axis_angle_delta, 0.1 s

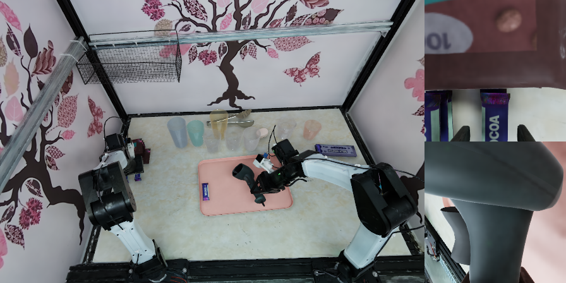R 262 -41 73, -13 69 -71, 27 -67 -69, 34. L 380 460 45, 39 9 -92, 21 -98 0, 40. Camera -120 76 886, 60 5 -79, 2 -100 -5

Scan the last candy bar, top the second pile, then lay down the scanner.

right position: 0.0 0.0 0.0; rotation: 0.95 0.22 0.21 0.1; gripper: 0.0
left position: -1.4 -3.4 2.5; rotation: -0.13 -0.92 -0.36 1.3; gripper: 4.0
